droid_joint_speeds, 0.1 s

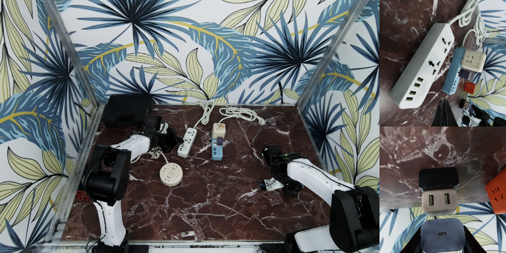R joints 12 83 47 -56 40 -79, 234 -368 83, 10 -64 -76, 99 6 8, 43. L joints -14 111 70 -9 37 -54, 437 91 88, 36 -71 -60, 29 -53 80, 0. Camera -112 78 890, 62 -3 -78, -1 -100 2

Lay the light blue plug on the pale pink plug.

[0.00, 0.08, 0.00, 0.01, -0.01, 0.01, 0.99, 0.00, 0.00, 0.00, 0.00, 0.00, 0.00, 1.00]
